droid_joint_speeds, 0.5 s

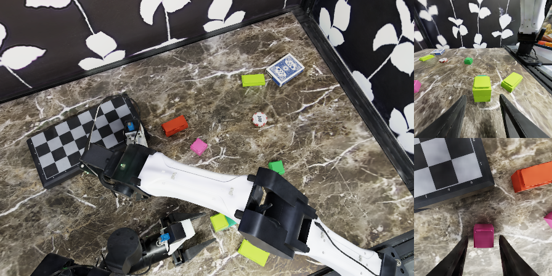R joints 49 144 126 -58 21 54, 407 55 29, 40 -8 -91, -16 -99 1, 50. L joints -38 124 27 82 51 12, 217 -26 49, 2 -99 -15, -100 -2 0, 55. Camera 137 -8 759, 37 -13 -92, -36 -93 -1

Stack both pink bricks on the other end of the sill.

[0.00, 0.00, -0.01, 0.01, 0.00, 0.00, 0.45, -0.07, 0.03, 0.07, -0.01, -0.07, -0.03, 0.40]
